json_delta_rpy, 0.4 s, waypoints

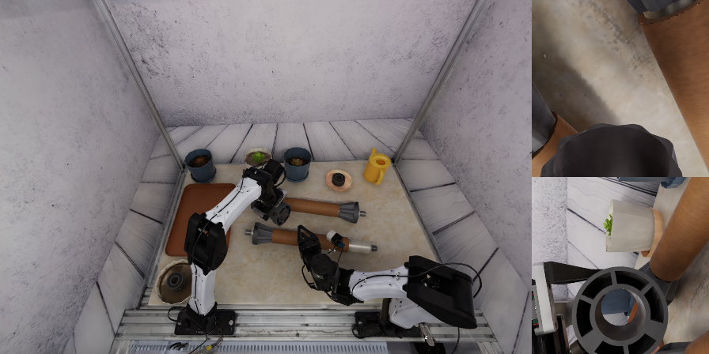R 256 -35 166, 95 29 -13, -8 -16 -98, 44. L 370 65 148, 16 -19 -97, 76 -61 25, 79. Camera -123 50 924, 65 5 -76, 1 -100 -5

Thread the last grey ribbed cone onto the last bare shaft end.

{"right": {"position": {"x": 0.1, "y": 0.2, "z": 0.6}, "rotation": {"roll": 0.3, "pitch": 0.1, "yaw": -0.4}}, "left": {"position": {"x": 2.2, "y": -18.0, "z": 34.0}, "rotation": {"roll": -5.5, "pitch": -3.7, "yaw": 3.7}, "grip": 0.72}}
